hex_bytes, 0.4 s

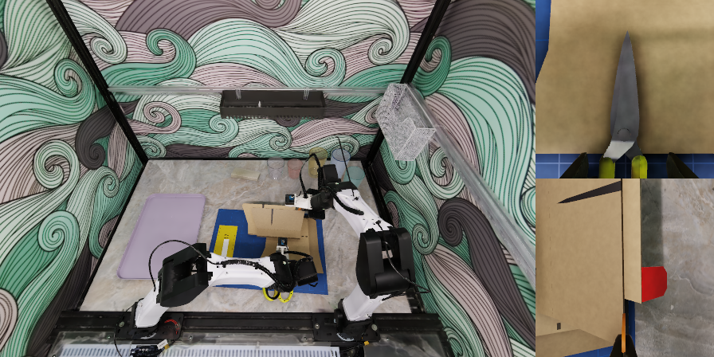R 130 757 490, -39 86 32, 7 -32 95, 2. L 40 859 299, 2 88 47, 100 1 -7, 55. Camera 887, 0 76 65, 100 0 0

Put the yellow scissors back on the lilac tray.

800800800800800800FFF7F98037FD8008008006ED
